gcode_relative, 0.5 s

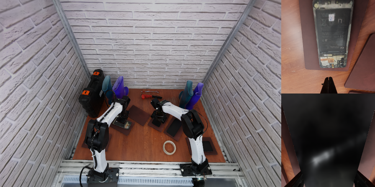R 367 -108 28, 2 1 -100, -57 -82 -2, 73. L 343 177 98, 0 0 -100, 91 -42 0, 0. Camera -78 74 936, 64 -4 -77, -6 -100 1

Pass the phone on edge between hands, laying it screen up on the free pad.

T1 G91 G1 X-0.4 Y-0.1 Z0.0 A-0.3 B-0.1 C0.0 S86.4
